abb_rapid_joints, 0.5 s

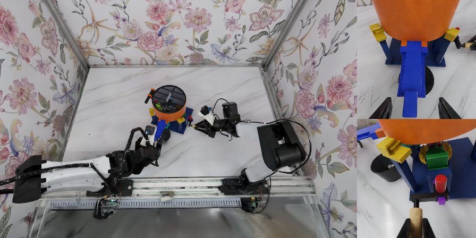R joints 14 90 32 7 -52 -28, 273 -99 73, 19 86 -48, 91 -33 -24, 14. L joints -73 53 23 -13 -43 -33, 183 100 128, 81 -31 -50, -35 -94 2, 55. Camera -159 4 903, 50 -1 -87, -1 -100 0
T_ROB_R: MoveAbsJ [13.7,89.6,32.2,7.3,-51.6,-28.1], vmax, fine, tool0;
T_ROB_R: g_MoveTo 13.7;
T_ROB_L: MoveAbsJ [-73.2,52.9,23.3,-12.6,-43.0,-32.8], vmax, fine, tool0;
T_ROB_L: g_MoveTo 54.8;

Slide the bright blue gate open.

T_ROB_R: MoveAbsJ [13.1,88.8,31.4,5.4,-51.8,-29.2], vmax, fine, tool0;
T_ROB_R: g_MoveTo 0.0;
T_ROB_L: g_MoveTo 54.7;
